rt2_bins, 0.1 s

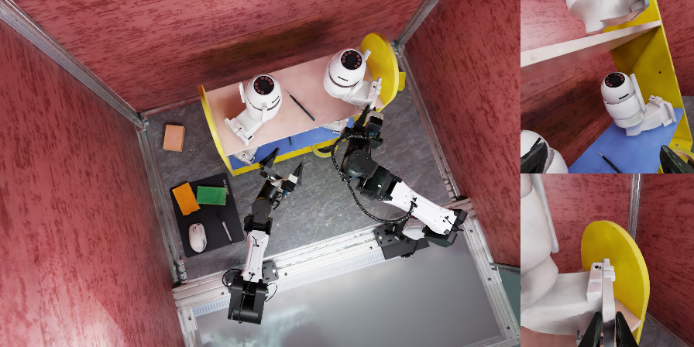R 390 -157 474, 80 -59 0, -59 -80 1, 10. L 354 69 305, 68 -72 15, -62 -67 -40, 91. Camera 186 209 1328, 14 -4 -99, -29 -96 0

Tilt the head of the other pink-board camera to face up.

0 129 129 129 128 128 128 255 128 128 128 128 128 128 0
